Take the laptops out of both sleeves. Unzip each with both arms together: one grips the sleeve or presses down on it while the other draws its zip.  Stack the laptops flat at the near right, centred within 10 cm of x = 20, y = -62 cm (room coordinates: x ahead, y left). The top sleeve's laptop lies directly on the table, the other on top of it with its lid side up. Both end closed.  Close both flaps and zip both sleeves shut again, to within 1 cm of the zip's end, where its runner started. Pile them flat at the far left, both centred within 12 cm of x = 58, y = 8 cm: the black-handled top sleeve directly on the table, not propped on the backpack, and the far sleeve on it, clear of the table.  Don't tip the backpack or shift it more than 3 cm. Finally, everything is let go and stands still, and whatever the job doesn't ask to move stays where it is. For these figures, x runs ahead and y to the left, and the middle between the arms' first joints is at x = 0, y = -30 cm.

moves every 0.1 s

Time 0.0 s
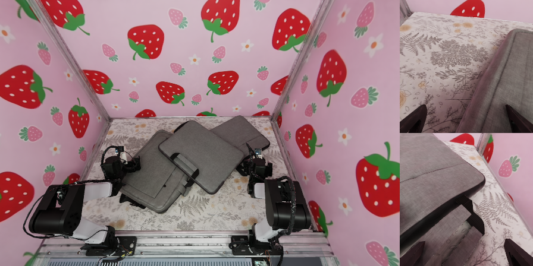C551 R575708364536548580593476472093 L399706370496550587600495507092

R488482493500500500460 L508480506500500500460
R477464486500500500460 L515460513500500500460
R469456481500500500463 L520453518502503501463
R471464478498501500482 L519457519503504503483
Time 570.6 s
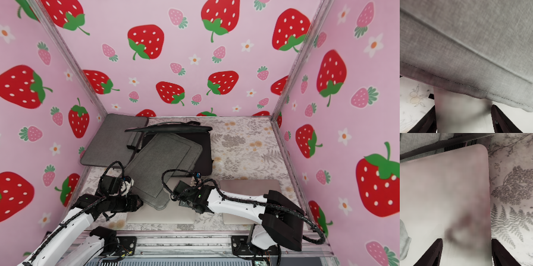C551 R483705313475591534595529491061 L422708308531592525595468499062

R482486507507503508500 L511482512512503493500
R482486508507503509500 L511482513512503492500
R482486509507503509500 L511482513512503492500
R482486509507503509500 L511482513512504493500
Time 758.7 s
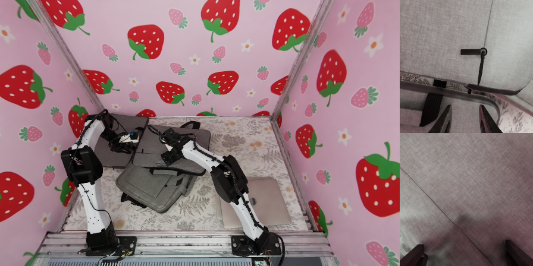C551 R459701369468589533578504563089 L399701378540591498509494401034

R491482510506499505500
R491483509506499505500
R491484509506499505500
R493488507504499504500
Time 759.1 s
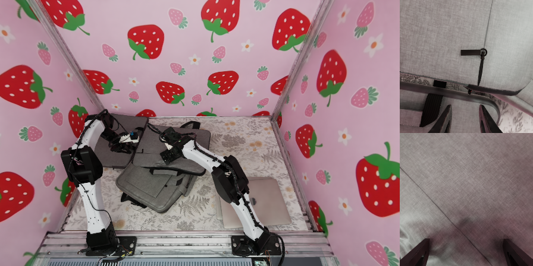C551 R458699370466587536578505563089 L399701378540591498509494401034

R495493505503499502500
R497498502
hold
R501503500
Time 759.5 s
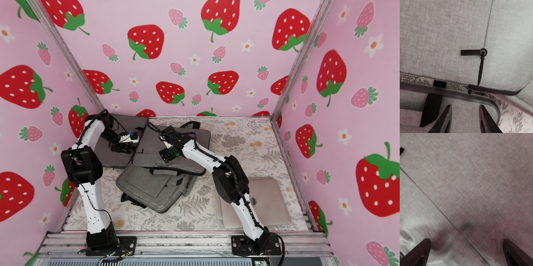C551 R456696371463585538577505563089 L399701378540591498509494401034

R501503500
R501503500
R501503500
R501502500
R501502500
R501503499
R501502499
R500502499
R501502500
R501502500
R501502500
R511501489496503499460 L502499499498495500466
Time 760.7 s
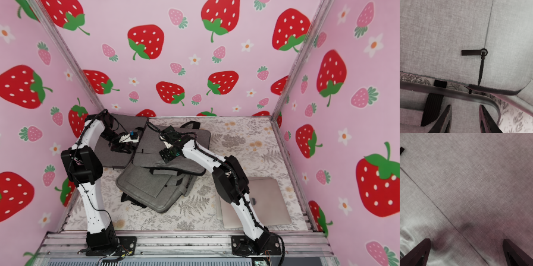C551 R457696371464585538577505564080 L399701378540591499509494401024

R522501478493505498460 L505498498497489500466
R531500470491507497460 L507497498497485501487
R536497465490508497460 L509496498497483501500
R537496466491509497460 L510494500498481501500
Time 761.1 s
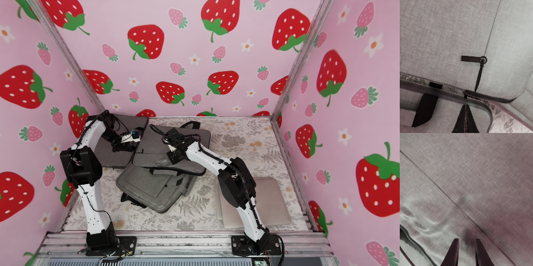C551 R464695363467588534580507560012 L402700377540592500521490403000

R537500466490508497478 L509495502498481502500
R538504466489509496500 L510496501497480502500
R539505465489509496500 L511497502497480502500
R539506465489509496500 L511498501497480502500
